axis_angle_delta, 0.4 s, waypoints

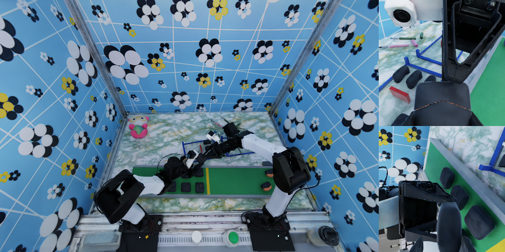R 285 -25 155, -20 87 -44, 27 -39 -88, 38. L 270 18 128, 54 -80 -26, -82 -57 3, 52. Camera -112 64 893, 63 0 -77, -1 -100 -1

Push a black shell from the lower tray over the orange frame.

right position: -1.6 -11.2 -0.8; rotation: -0.83 -0.54 -0.15 19.5; gripper: 6.6
left position: -1.3 13.2 1.6; rotation: 0.81 -0.33 -0.48 26.6; gripper: 3.8
